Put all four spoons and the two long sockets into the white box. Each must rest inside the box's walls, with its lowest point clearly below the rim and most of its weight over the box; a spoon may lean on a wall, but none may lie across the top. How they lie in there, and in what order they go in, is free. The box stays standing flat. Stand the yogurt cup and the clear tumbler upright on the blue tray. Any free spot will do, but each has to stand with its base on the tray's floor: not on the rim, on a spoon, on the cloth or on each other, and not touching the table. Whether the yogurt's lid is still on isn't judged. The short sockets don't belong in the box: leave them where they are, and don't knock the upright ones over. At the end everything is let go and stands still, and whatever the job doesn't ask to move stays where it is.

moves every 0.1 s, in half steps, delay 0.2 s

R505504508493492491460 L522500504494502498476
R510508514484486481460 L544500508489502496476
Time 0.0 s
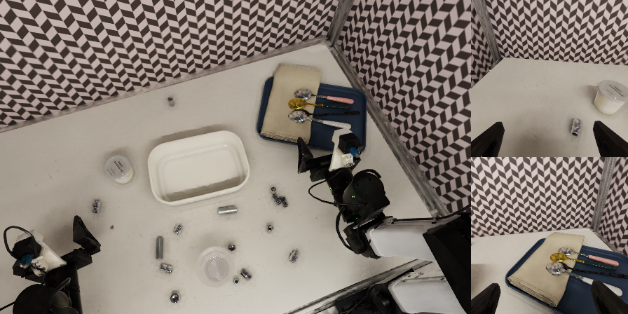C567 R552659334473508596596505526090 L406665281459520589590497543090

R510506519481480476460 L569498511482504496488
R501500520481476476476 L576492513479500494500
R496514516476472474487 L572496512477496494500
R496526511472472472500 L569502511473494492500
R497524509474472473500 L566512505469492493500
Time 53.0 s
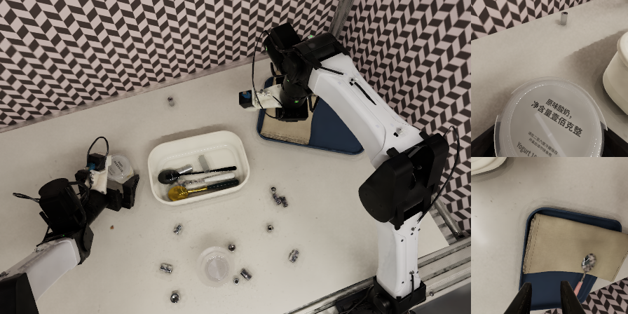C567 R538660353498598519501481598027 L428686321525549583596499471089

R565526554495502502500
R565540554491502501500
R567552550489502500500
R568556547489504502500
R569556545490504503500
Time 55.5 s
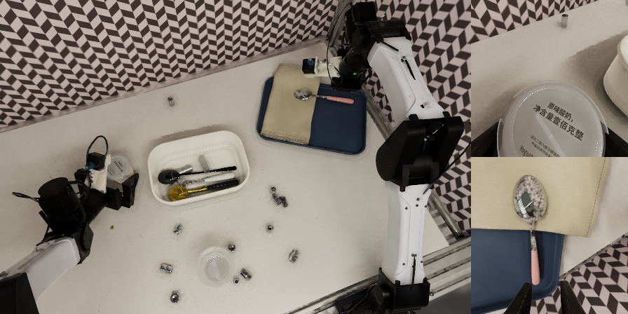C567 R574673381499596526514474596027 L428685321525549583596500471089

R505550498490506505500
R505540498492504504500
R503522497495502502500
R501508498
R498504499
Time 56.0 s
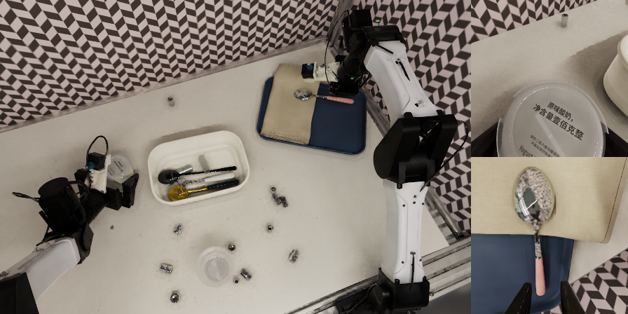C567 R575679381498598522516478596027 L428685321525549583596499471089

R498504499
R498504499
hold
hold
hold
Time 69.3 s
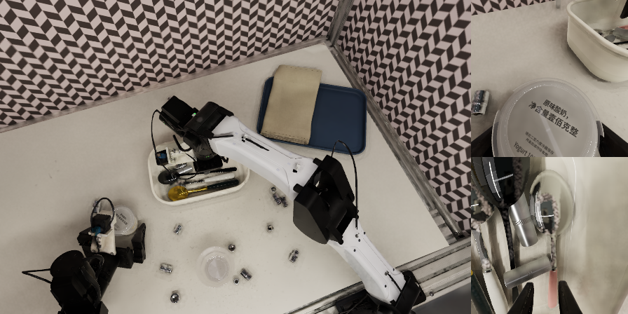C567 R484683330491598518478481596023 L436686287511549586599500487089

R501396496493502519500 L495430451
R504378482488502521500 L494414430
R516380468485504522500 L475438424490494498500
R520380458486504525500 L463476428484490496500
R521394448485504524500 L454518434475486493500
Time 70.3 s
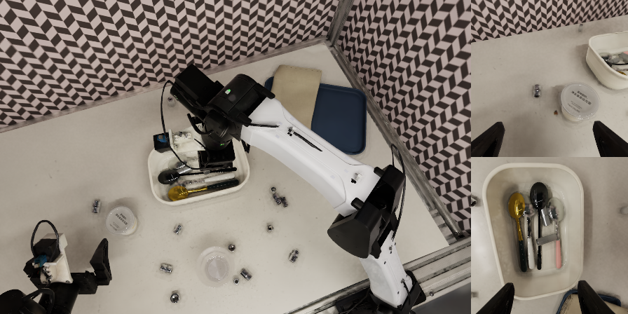C567 R490652316471595509485487598079 L418665271492547588600500509089

R502468420492504533500 L420500468496472499500
R498476418493504531500 L434496476498478499500
R501482417493504530500 L448494485498484499500
R503486418494504528500 L453492489498486499500
R505490419494504528500 L458492493498488499500
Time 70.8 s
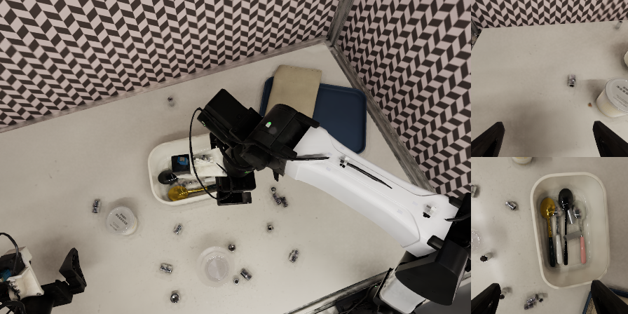C567 R495649301461592506489489599089 L405666265478549585597500525089

R505492419493506530500 L464494493498490499500
R506494421491506529500 L470496493498490499500
R506500421491506529500 L474496495498492499500
R503506422491506531500 L476496495498492499500
R505510423491506531500 L474496497498492499500
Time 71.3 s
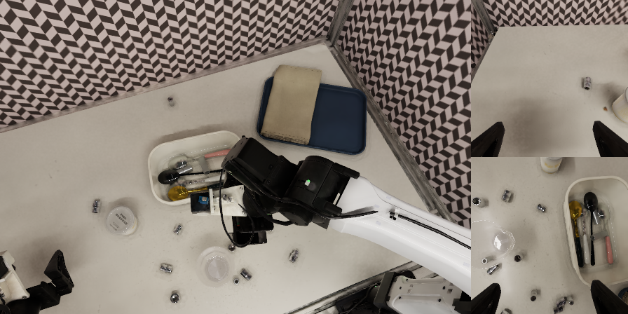C567 R501650283451587504491491599089 L399665264473549583595500531089

R501520428487506534500 L478496496500492500500
R498526437489508536500 L480496497500494500500
R495530445489508536500 L482494497
R487516461491506531500 L484494498
R478510479493506531500 L487494501
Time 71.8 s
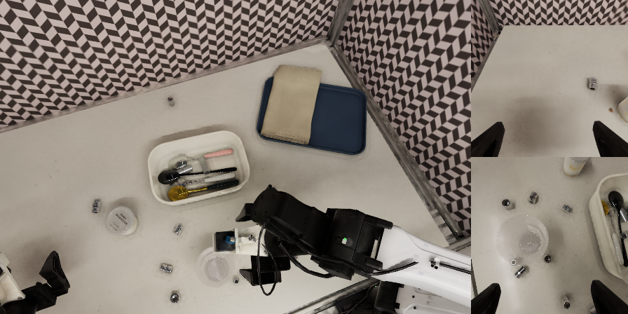C567 R507659267440580500495495600089 L397665263471549582594500534089

R474508490493506530500 L489494502
R481518489492504527500 L490492503
R481514489494502523500 L490492503
R480504490495500524500 L495492502
R480498490496500522500
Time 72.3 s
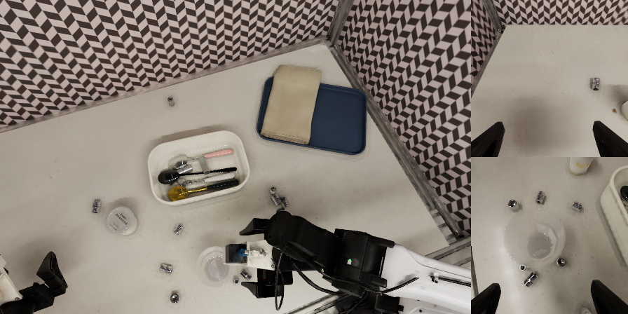C567 R507666264433574500499499600090 L396665263470549582594500535089

R482496491496500522500
R484498492497500520500
R486502491496498518500
R486500491496498516500
R486494491497498514500
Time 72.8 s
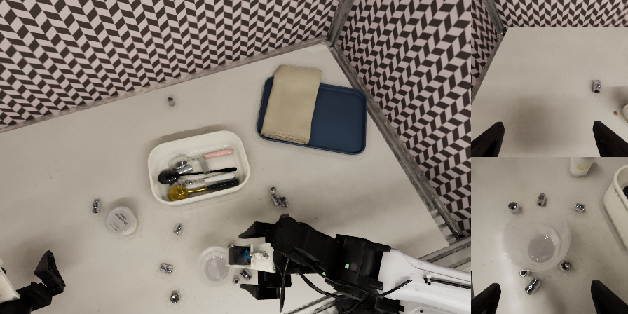C567 R506669263428570500500500600090 L395664263469549582594500535089

R488492493497498514500
R488490493498498512500
R489492494497498509500
R491492495497498507500
R491492495497498507500
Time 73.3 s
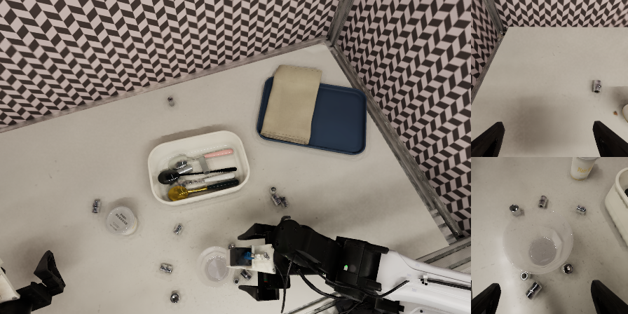C567 R506669263426568500500500600090 L395664263470549582594500535089

R493494495498498506500
R497496497
hold
hold
hold
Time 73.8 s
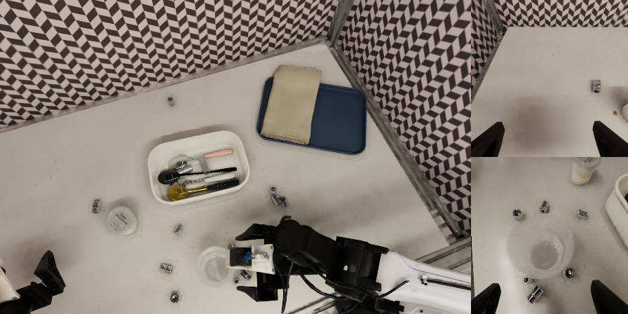C567 R505668262424565498499501600090 L395664263470549582594500535089

hold
R483520494
R467538490500498500500
R467542490
R465540502
R462526509503504503500
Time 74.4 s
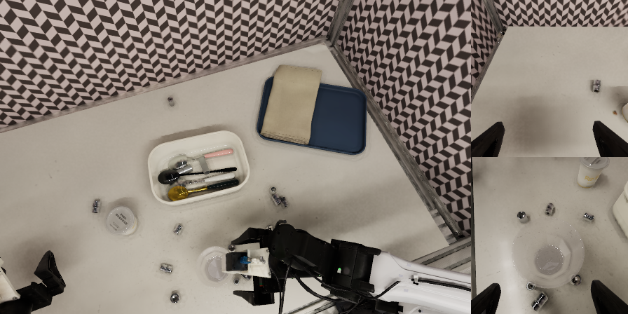C567 R502673260425566495496503600090 L396665263470549582594500535089

R460522511505504504500
R464520512506506502500
R468512512505506504500
R469506514505506504500
R471504515505504504500
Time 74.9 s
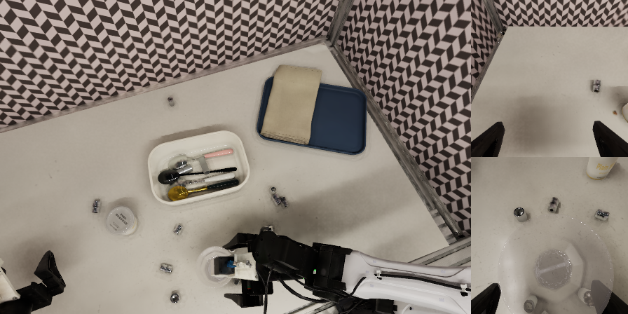C567 R497679259425566495496503600090 L396665263470549582594500535089

R472506513504504501500
R471506510
R471502510504504501500
R474498512506504502500
R480496514506504502500
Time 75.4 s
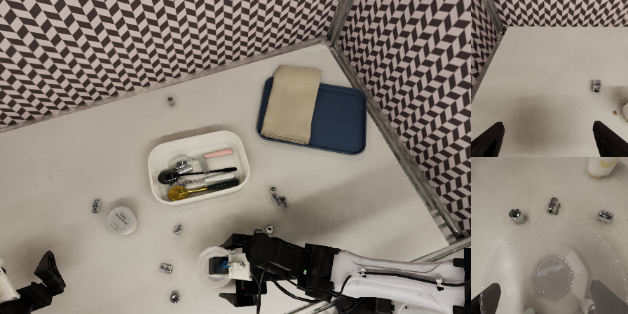C567 R494681259425566495496503600090 L396665263470549582594500535089

R482496513506504502500
R485496512
R485498512
R487498512
R488498510
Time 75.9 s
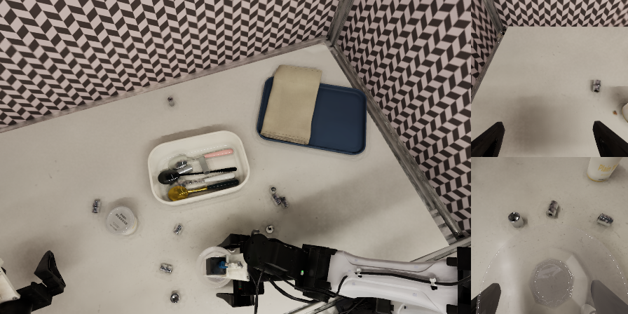C567 R493681259424565496497502600090 L396665263470549582594500535089

R493498506
hold
hold
hold
hold
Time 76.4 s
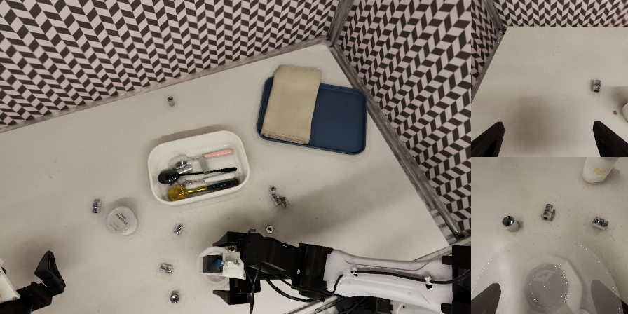C567 R492681261424565498498501600090 L396665263470549582594500535089

R500500500498500499460
R500500500498500499460
R501500498498500499460
R501500498500500500460
R501500498500500500460
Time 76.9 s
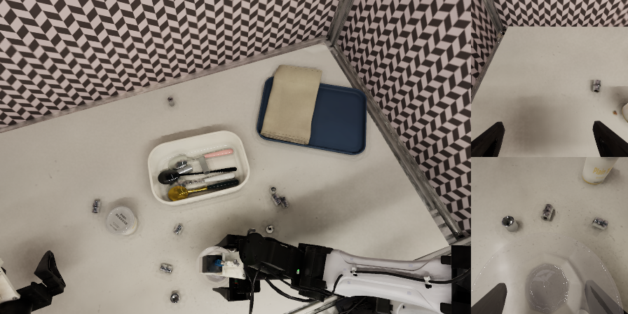C567 R492681261424565498498501600077 L396665263470549582594500535089

R502466501500508500490
R503432503500518500490
R513394518499532502490
R520366533500542504490
R544378559500550500490
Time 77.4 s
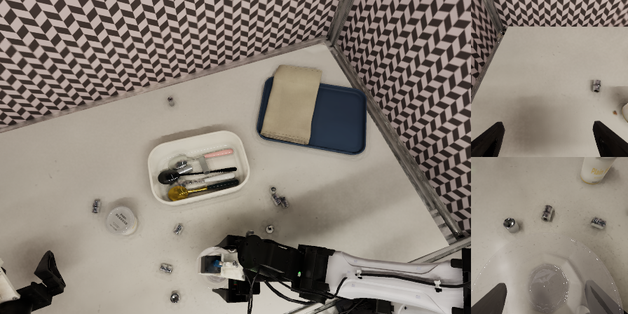C567 R491674260424566502503501600077 L396665263470549582594500535089

R565406578498556493490
R580452583496552488490
R583480586496546488490
R577490580497540490490
R570490575498534493490
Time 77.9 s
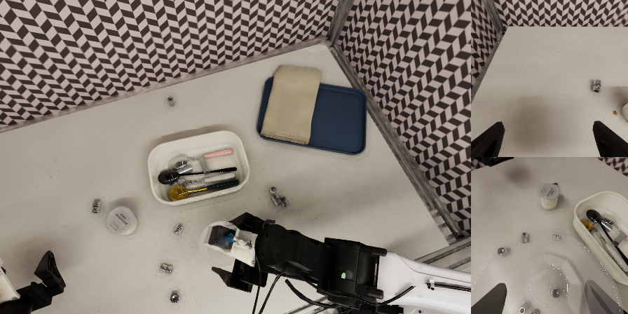C567 R499653273426563524532501595077 L396665263470549582594500535089

R565486573501530498490
R562484574502526501490
R560484574503524503490
R559486571503522503490
R557490566504520501490
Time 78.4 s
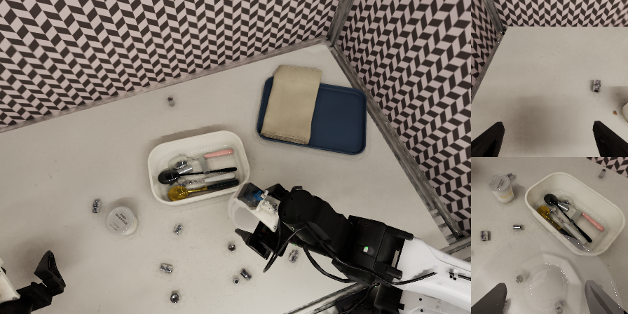C567 R512653289436566539553501585077 L396665263470549582594500535089

R555492563504518501490
R554492561504516501490
R554492563504516501490
R551492564504516501490
R550492566504516501490
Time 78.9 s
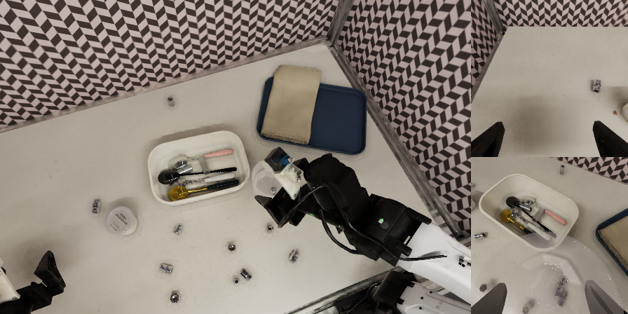C567 R524653304444566550567501574077 L396665263470549582594500535089

R547490569504516501490
R546484572506516502490
R545480574507516505490
R544480576507516505490
R544480576509518503490
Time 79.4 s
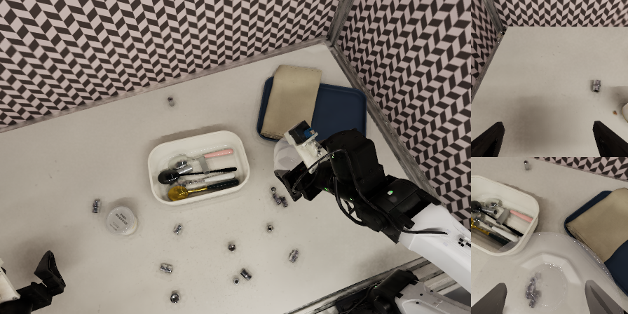C567 R535654318454568556578502562077 L396665263470549582594500535089

R544480578509518503490
R544478578509518503490
R547478581509518503490
R547476581509518503490
R547478579510518502490
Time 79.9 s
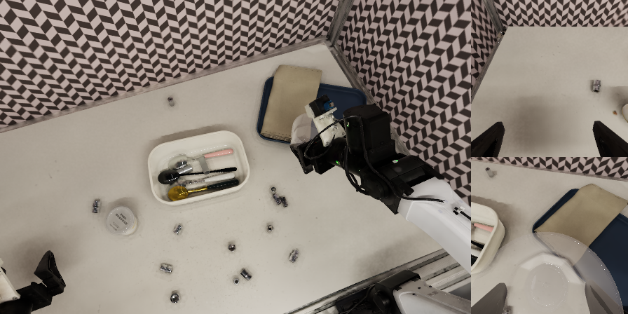C567 R546655332463569563587502549077 L396665263470549582594500535089

R547478579510518502490
R549480580510520502490
R554480580510522502490
R555482580510524502490
R559482582508524501490
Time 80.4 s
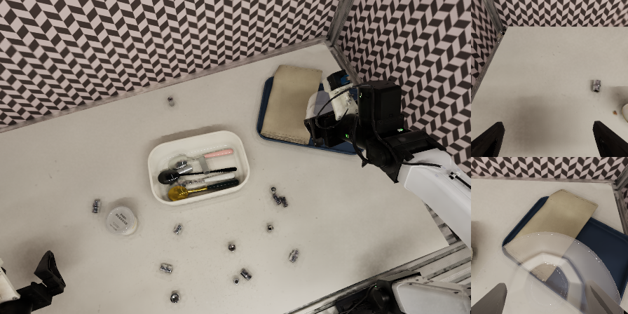C567 R557655348473568568593502536077 L396665263470549582594500535089

R559482584508526501490
R560482584509526499490
R562484581509526499490
R563486579507528498490
R561500576506528500490
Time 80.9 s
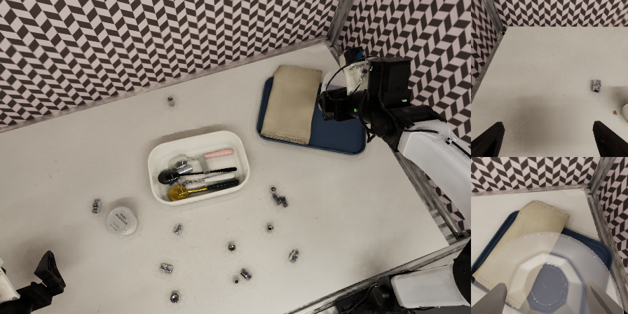C567 R566654362482568571597501523077 L396665263470549582594500535089

R561518572506526500490
R556530561504524500490
R542550543504518500490
R526556529509512499490
R515558518511506500490
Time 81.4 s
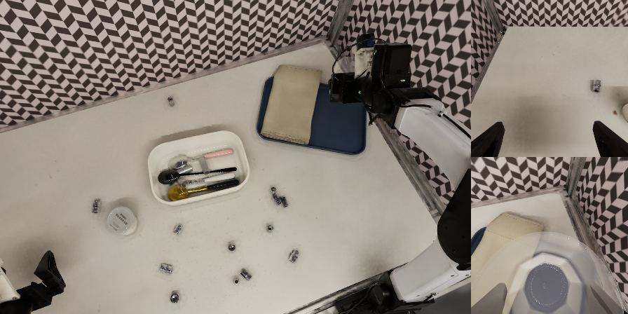C567 R576661374493569572600501509077 L396665263470549582594500535089

R511548511509504499490
R512548509506504500490
R512540509507504498490
R511538506507504498490
R512538502504504500490
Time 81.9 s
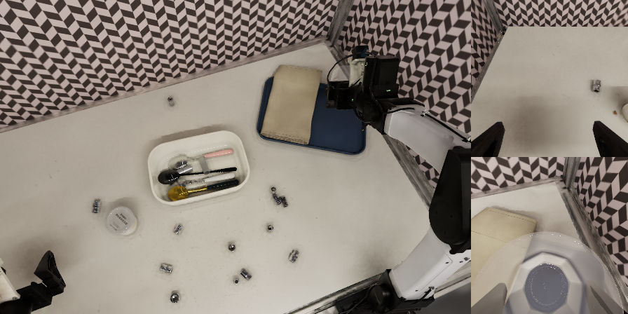C567 R576671375494567574600501508077 L396665263470549582594500535089

R512534502
R510528502
R510526502
R511526500
R511528498
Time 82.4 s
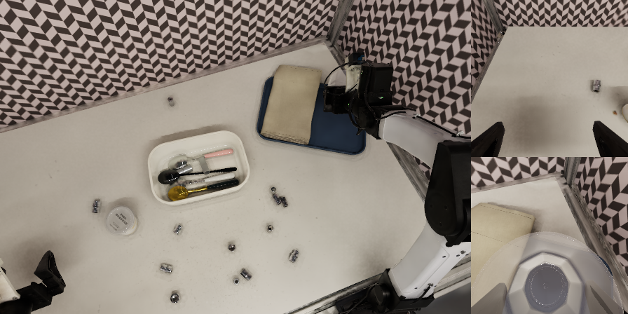C567 R576676376494566575600501508077 L396665263470549582594500535089

R512528496
R512524496
R512518496
R511514498
R510512495
